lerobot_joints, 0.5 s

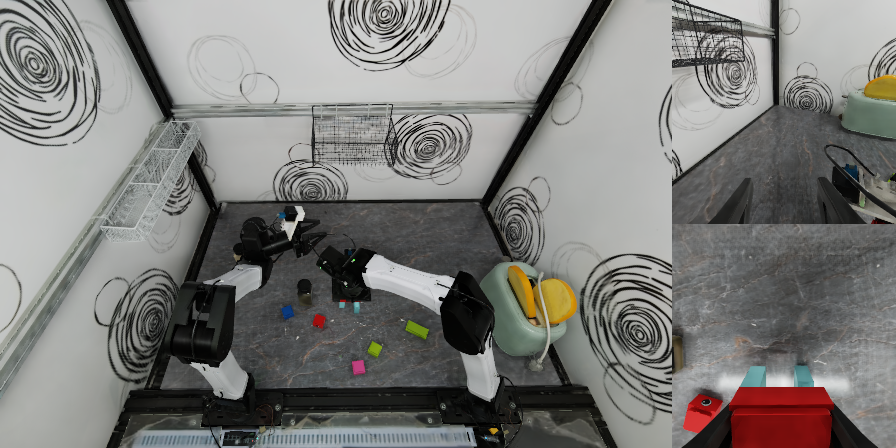R joints 53 118 96 -60 12 51, 283 19 82, 25 0 -97, 1 -100 0, 63. L joints -7 97 51 46 59 -1, 406 110 245, 40 -91 -1, -91 -40 2, 49. Camera -125 65 894, 65 0 -76, -1 -100 0
{"right_j1.pos": 52.9, "right_j2.pos": 117.9, "right_j3.pos": 96.3, "right_j4.pos": -60.0, "right_j5.pos": 11.6, "right_j6.pos": 51.2, "right_grip.pos": 68, "left_j1.pos": -6.6, "left_j2.pos": 96.7, "left_j3.pos": 50.9, "left_j4.pos": 45.7, "left_j5.pos": 59.4, "left_j6.pos": -1.4, "left_grip.pos": 53}

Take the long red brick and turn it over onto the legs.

{"right_j1.pos": 53.2, "right_j2.pos": 118.7, "right_j3.pos": 96.5, "right_j4.pos": -60.2, "right_j5.pos": 12.1, "right_j6.pos": 51.7, "right_grip.pos": 24, "left_j1.pos": -6.6, "left_j2.pos": 96.7, "left_j3.pos": 50.9, "left_j4.pos": 45.7, "left_j5.pos": 59.4, "left_j6.pos": -1.4, "left_grip.pos": 53}
